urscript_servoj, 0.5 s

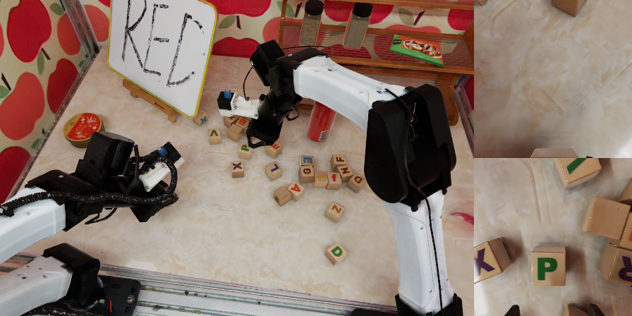R joints 35 128 108 -57 -14 -44, 377 13 76, 6 32 -94, 99 -15 1, 45. L joints -18 50 21 -24 16 21, 207 185 69, 46 -44 -77, -70 -71 0, 30. Camera -118 -8 695, 57 7 -82, 12 -99 0
servoj([0.6148, 2.2266, 1.8839, -0.9883, -0.2360, -0.7725]) # right
rq_move(134) # right
servoj([-0.3225, 0.8749, 0.3655, -0.4205, 0.2802, 0.3597]) # left
rq_move(175) # left

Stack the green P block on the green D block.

servoj([0.6178, 2.2277, 1.8804, -0.9917, -0.2454, -0.7702]) # right
rq_move(133) # right
rq_move(205) # left
